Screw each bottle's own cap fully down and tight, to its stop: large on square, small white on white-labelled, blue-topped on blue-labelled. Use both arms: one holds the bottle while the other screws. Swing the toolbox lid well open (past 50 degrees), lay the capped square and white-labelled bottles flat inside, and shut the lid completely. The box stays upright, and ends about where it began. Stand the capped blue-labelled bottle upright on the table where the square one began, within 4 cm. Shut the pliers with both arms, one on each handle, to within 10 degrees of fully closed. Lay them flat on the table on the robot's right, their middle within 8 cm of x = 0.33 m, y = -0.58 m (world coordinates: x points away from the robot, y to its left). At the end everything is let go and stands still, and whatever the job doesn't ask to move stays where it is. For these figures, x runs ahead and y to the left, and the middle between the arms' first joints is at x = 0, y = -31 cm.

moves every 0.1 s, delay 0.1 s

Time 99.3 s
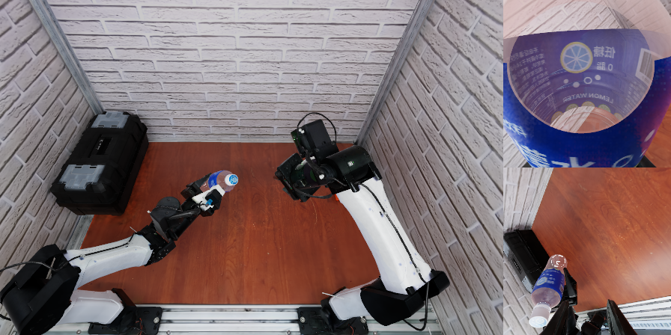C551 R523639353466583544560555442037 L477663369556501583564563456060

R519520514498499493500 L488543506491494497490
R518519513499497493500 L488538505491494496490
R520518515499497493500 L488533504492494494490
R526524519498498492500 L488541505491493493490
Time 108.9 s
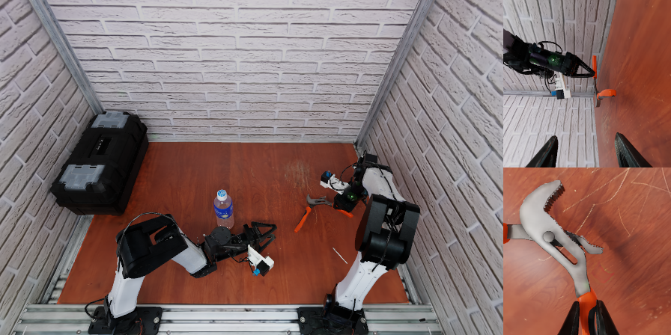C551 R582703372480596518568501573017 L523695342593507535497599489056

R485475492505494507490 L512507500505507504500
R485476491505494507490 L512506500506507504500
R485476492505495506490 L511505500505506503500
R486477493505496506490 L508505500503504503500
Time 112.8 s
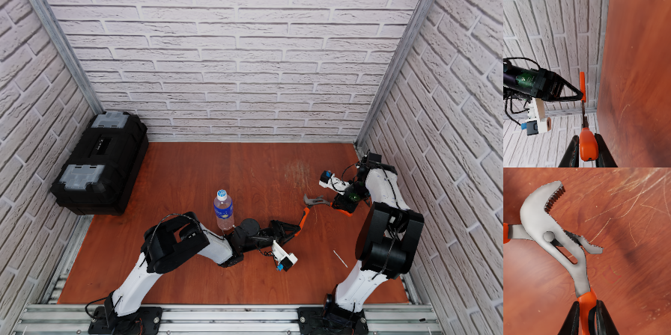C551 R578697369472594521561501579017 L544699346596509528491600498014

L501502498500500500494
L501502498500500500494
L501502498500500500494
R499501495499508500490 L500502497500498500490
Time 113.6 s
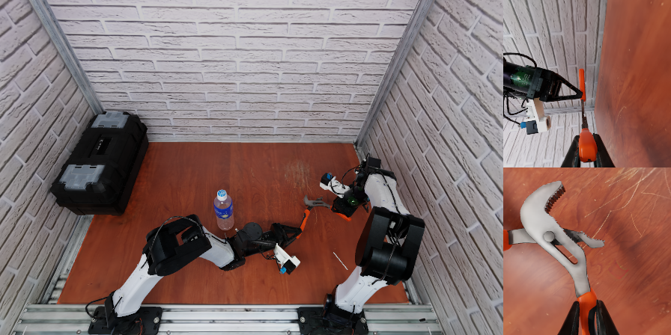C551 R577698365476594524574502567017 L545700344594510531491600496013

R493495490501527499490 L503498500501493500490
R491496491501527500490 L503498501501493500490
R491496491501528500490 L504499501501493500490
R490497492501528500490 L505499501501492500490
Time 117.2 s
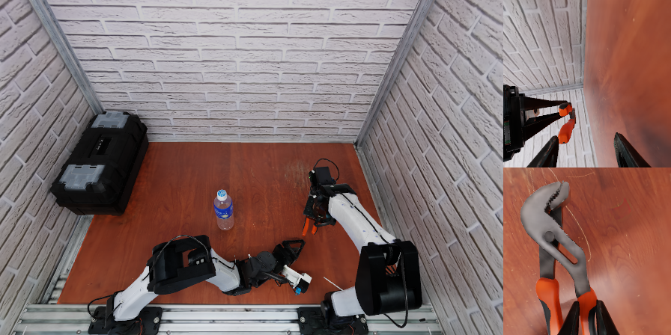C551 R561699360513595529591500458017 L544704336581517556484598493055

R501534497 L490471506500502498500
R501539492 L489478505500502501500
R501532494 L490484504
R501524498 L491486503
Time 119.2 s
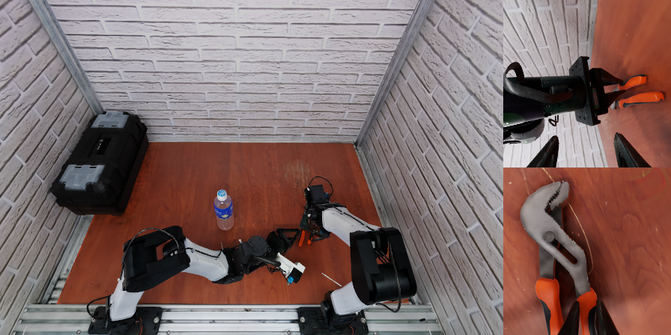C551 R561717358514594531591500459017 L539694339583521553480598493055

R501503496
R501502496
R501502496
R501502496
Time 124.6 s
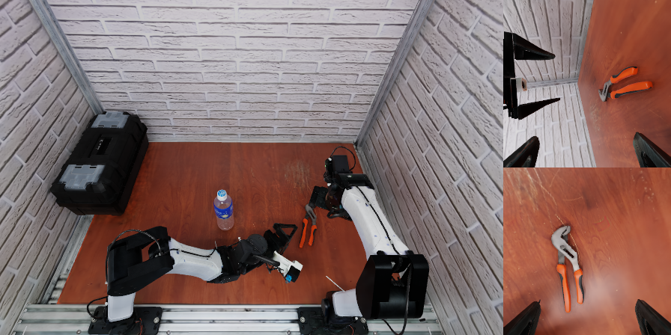C551 R568686360514594530591500460091 L535693338579530554477595480091

hold
hold
hold
hold
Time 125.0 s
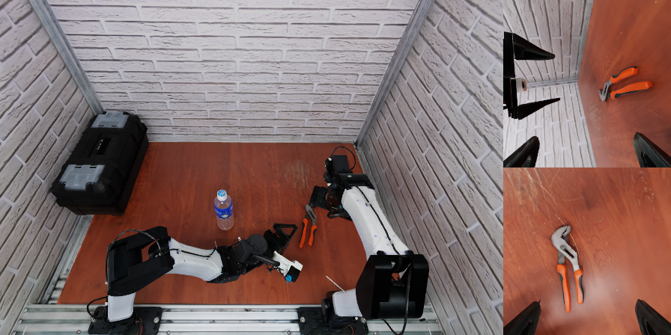C551 R568686360514594530591500460091 L535693338579530554477595480091

hold
hold
hold
hold
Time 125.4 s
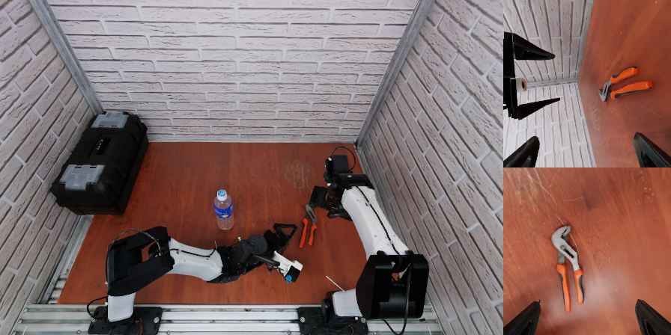C551 R568686360514594530591500460091 L535693338579530554477595480091

hold
hold
hold
hold
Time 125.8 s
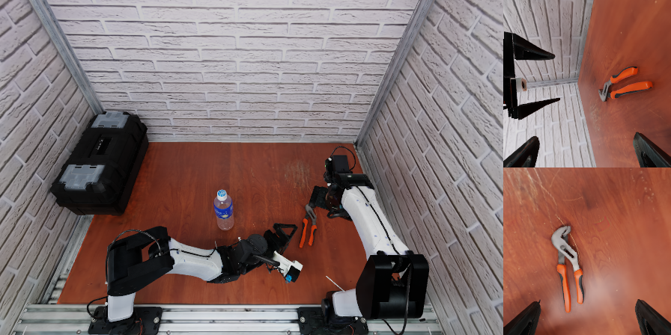C551 R568686360514594530591500460091 L535693338579530554477595480091

done
